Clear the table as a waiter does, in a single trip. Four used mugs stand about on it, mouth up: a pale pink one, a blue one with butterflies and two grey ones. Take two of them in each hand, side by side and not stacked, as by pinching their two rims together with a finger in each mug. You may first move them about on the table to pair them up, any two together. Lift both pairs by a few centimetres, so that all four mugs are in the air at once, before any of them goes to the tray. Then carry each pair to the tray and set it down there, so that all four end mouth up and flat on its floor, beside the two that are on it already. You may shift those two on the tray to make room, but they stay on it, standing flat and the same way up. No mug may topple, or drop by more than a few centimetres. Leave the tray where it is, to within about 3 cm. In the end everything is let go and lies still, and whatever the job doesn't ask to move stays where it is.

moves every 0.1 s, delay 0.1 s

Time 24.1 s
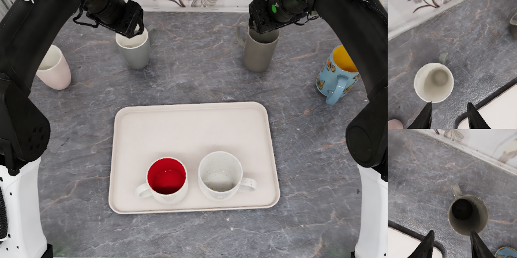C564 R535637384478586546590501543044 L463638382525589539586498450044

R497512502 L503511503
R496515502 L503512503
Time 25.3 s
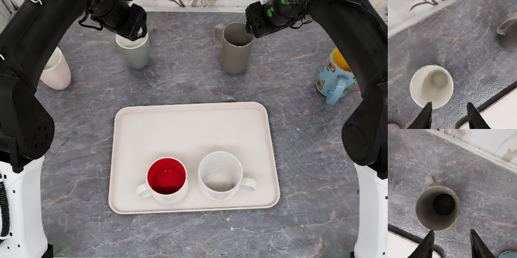C564 R533642385478587545590500543044 L464642383524589538586498449043

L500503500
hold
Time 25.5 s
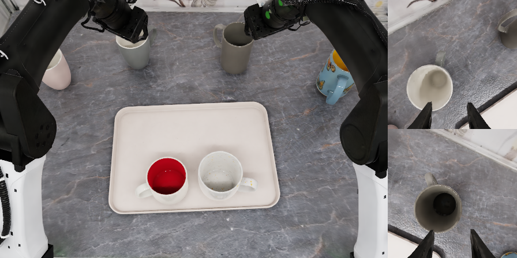C564 R533643385478587544590500544044 L464643383524590537586498449043

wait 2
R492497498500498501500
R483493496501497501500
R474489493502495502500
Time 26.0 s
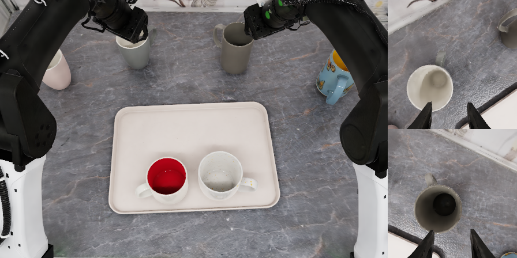C564 R533643385478587544590500544044 L464644383524590537586499448043

R468485492503494502500
R476485495503496502500
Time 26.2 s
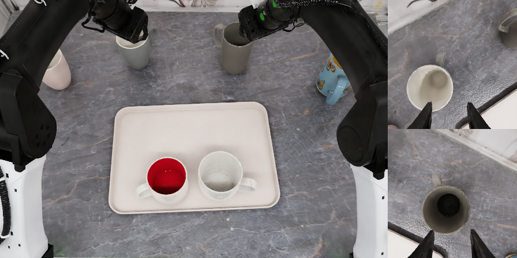C564 R529643384477587544588500547044 L464644383524590537586499448043

R481484498503497503500
R485485499503498503500
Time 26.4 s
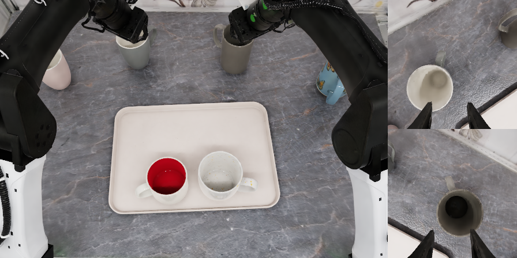C564 R524642383475586544587499550044 L464644383524590537586499448043

R488487499502499502500
R488492500502499502500
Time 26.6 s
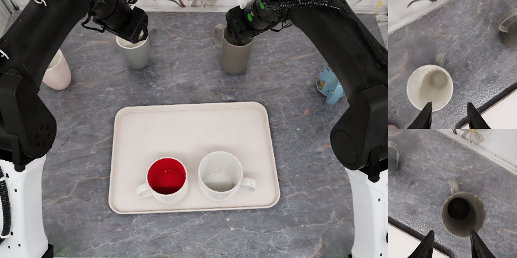C564 R522641383475586545586499551044 L464644383524590537586499448043

R486495500502498502500
R490496501
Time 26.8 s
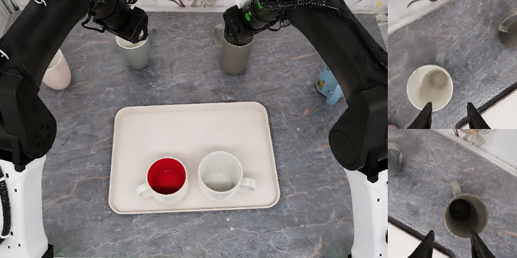C564 R521640382474585545586499551044 L464644383524590537586499448043

R492500503
R495502505
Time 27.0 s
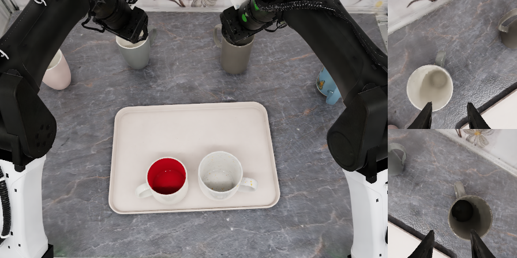C564 R519640382473585545585499552044 L464644383524590537586499448043

R495502505
R495503505
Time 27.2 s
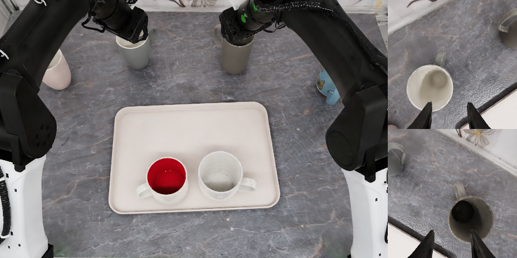C564 R519641383473585545585499552044 L464644383524590537586499448043

R495505504
R495506503
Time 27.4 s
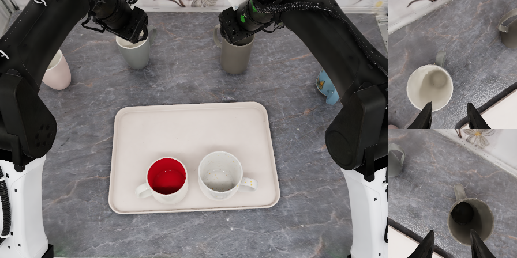C564 R519642383473585546585499552044 L464644383524590537586499448043

R496505502
R497504501
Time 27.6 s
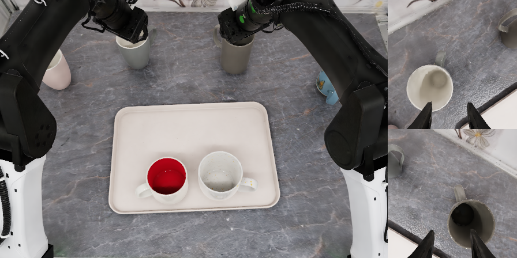C564 R518642384473585546585499552044 L464644383524590537586499448043

R498502501
R498502500
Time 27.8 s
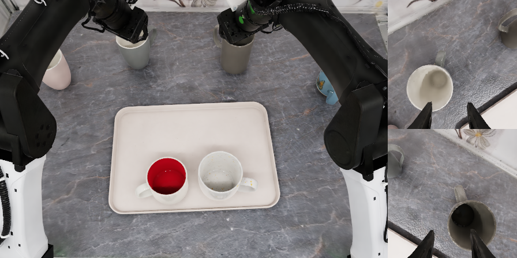C564 R518643384473585546585499553044 L464644383524590537586499448043

R498502500
R498502500
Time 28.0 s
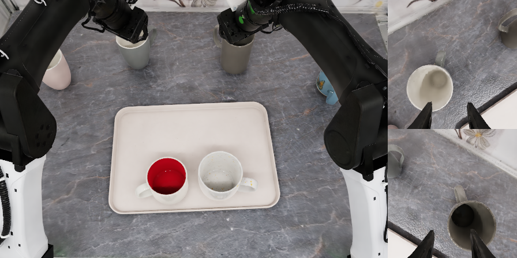C564 R518643384473584546585499553044 L464644383524590537586499448043

R498501500
hold
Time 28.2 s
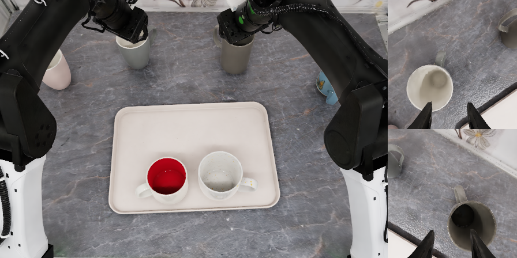C564 R518643384473584546585499553044 L464644383524590537586499448043

hold
hold
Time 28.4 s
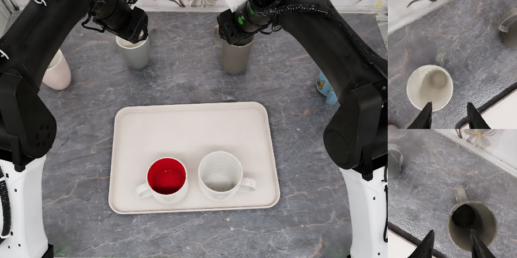C564 R518644384473585546585499552044 L464644383524590537586499448043

R499498500
R499498500
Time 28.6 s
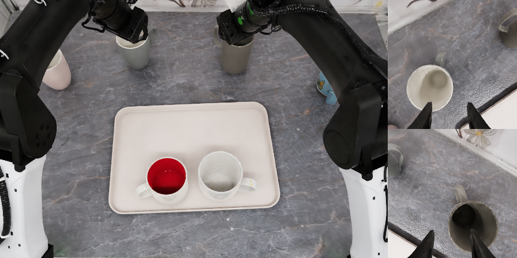C564 R518644384473585546585499552044 L464644383524590537586499448043

R499498500
R497505501 L502508503500501500500
R495512503 L503517506500503500500
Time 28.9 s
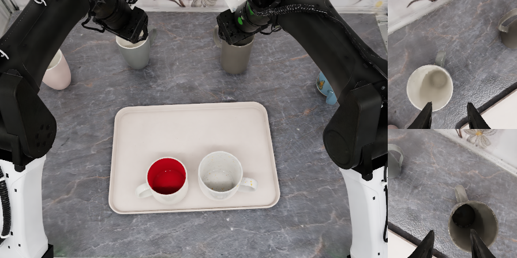C564 R518644384473585546585500552044 L464644383524590537586499448043

R494517504 L505524509500504500500
R495522504 L506528510500504500500
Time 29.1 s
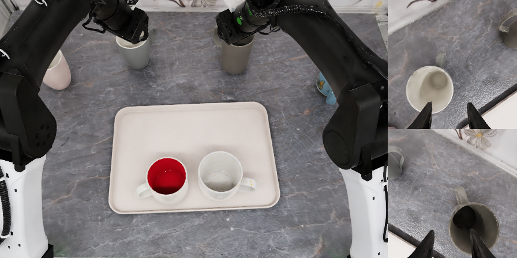C564 R517644385472584546585499552044 L464644384524590537585499448043

R497517503 L505526508499503500500
R498514504 L505525507
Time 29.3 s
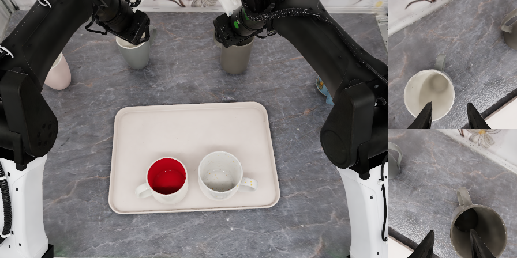C564 R516648385472585546585500552044 L465648385524590538585500447043

R498510504 L506522506
R499508503 L505518505
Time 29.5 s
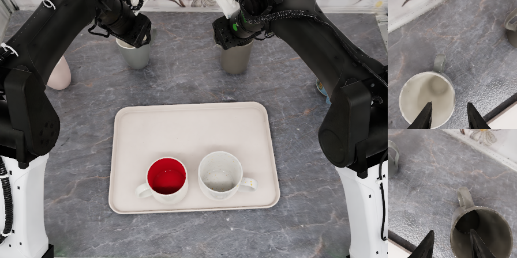C564 R516650386472585546585500552044 L465650386524590537584500446043

R499511502 L505519504
R499511502 L506519503
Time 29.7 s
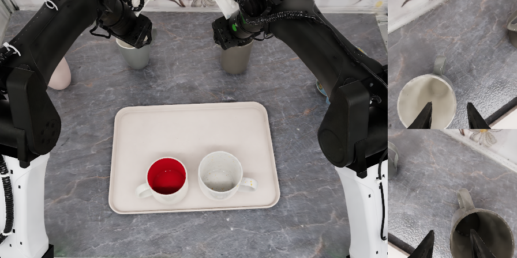C564 R515650386472584546585500552044 L465651387524589538584500446043

R499512502 L506520503
R499512502 L506521502
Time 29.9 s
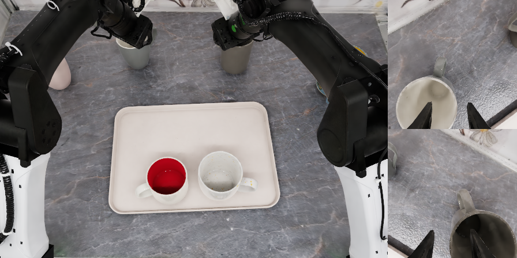C564 R515651387472584546585500552044 L465652387524589538584500446043

R499512502 L506521502
R499511502 L506521502
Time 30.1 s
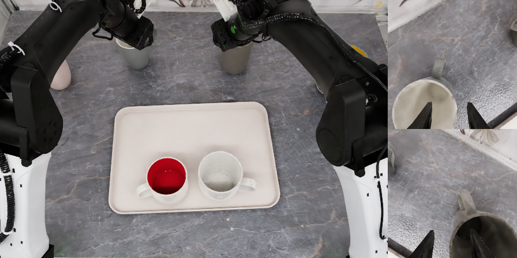C564 R515653387472584546585500552044 L466654388524589538584500446043

R499509501 L505518502
R500507500 L504516501
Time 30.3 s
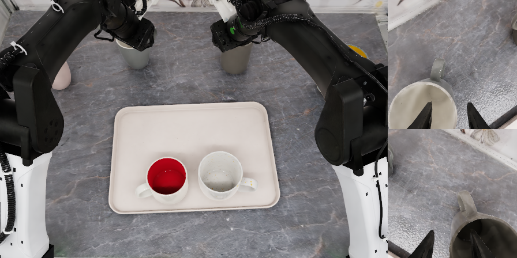C564 R515654388472584546585500552044 L466655388524589538584500446043

R500505499 L504513500
R501505499 L504512500
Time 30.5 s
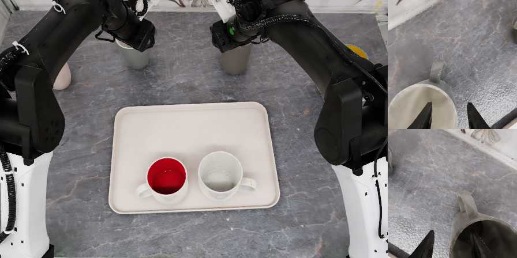C564 R515654388472584546585500552044 L466656388524589538584500446043

R501505499 L503512500
R501504499 L503512499
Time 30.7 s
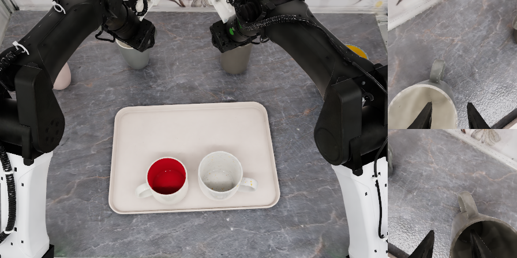C564 R514655388472584546585500552044 L466656389524589538584500446043

R501503499 L503510499
R501502500 L503505499
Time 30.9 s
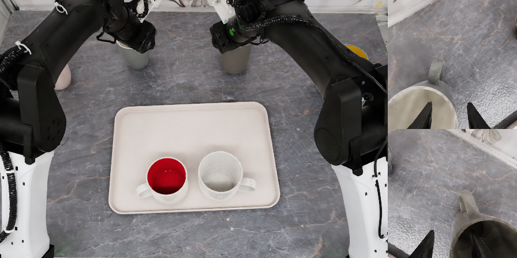C564 R515655388472584546585500552044 L466658389524590537584500446043

L502502500
L502499500
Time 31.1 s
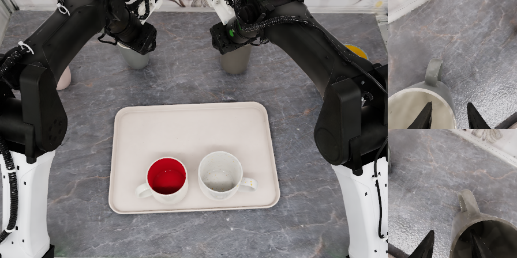C564 R515656387472585546585500552044 L467659388524590536584500445043

hold
hold
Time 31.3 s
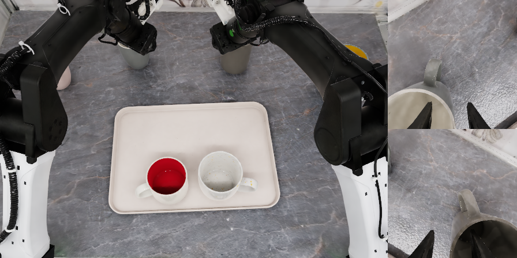C564 R515656387472585546585500552044 L467659388524590536584499445043

hold
R500499500500500500460 L500499500500500500460
